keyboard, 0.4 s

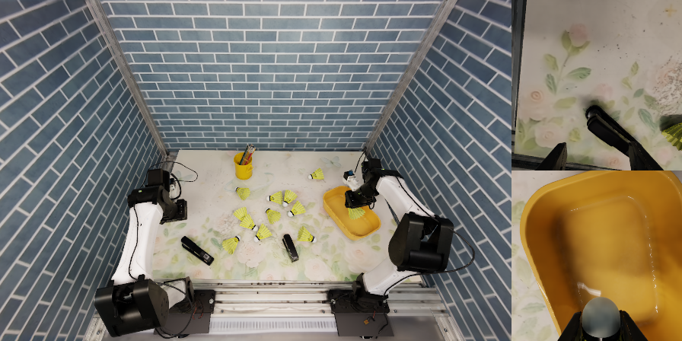R 402 762 457, -5 98 19, 97 1 23, 30. L -287 694 367, -5 96 29, 99 0 17, 52. Camera 883, 0 77 64, 100 0 0

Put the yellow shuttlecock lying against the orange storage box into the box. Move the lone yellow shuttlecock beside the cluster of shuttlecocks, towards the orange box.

R> d1 f2 x30
